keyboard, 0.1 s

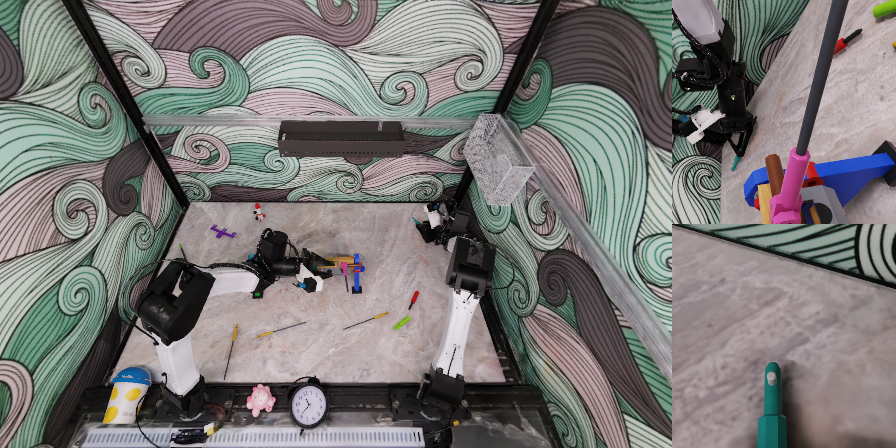R 351 883 756, -39 48 79, 90 1 44, 32. L -14 752 465, 96 27 9, -19 84 -51, 36. Camera 896, 1 76 65, 100 -1 0

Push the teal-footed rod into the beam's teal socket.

-
